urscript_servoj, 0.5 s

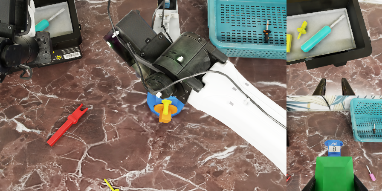R joints 48 108 112 -67 36 44, 365 -43 264, 67 -11 -73, -10 -99 6, 50. L joints -9 97 79 -38 -4 -11, 439 245 169, 56 -3 -83, 4 -100 6, 27. Camera 7 -2 857, 41 1 -91, 0 -100 -1
servoj([0.8433, 1.8860, 1.9540, -1.1679, 0.6309, 0.7654]) # right
rq_move(119) # right
servoj([-0.1635, 1.6910, 1.3828, -0.6561, -0.0665, -0.1994]) # left
rq_move(182) # left

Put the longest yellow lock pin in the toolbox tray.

servoj([0.8428, 1.8334, 1.8790, -1.1046, 0.6300, 0.7623]) # right
rq_move(234) # right
servoj([-0.3169, 1.5628, 1.2457, -0.8037, -0.1673, -0.4891]) # left
rq_move(179) # left
